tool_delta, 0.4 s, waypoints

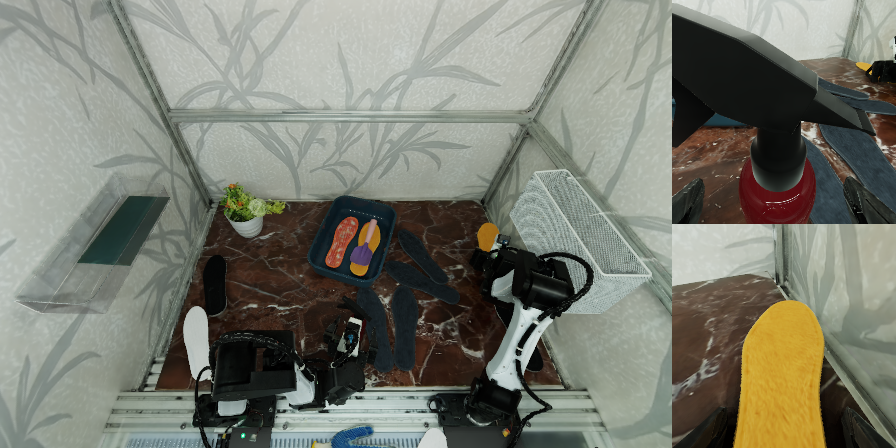R 550 877 598, 32 38 87, 94 1 -35, 79. L 54 797 301, 31 18 93, 95 0 -32, 93. Camera 889, 0 77 64, 100 0 0

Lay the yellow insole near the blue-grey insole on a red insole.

R500500500500500500501 L496500503500500501501
